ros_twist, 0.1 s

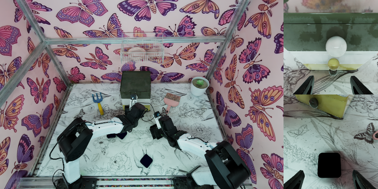R 299 -135 73, 62 30 -72, 44 -90 0, 82. L 415 4 140, 89 -2 -46, -2 -100 0, 60. Camera -119 -44 907, 64 0 -77, -1 -100 -1

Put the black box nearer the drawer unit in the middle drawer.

right_twist: {linear: {x: 0.000, y: 0.000, z: 0.000}, angular: {x: 0.00, y: 0.00, z: 0.00}}
right_gripper: {position: 0.083}
left_twist: {linear: {x: -0.017, y: 0.012, z: -0.041}, angular: {x: 0.10, y: 0.08, z: -0.04}}
left_gripper: {position: 0.059}
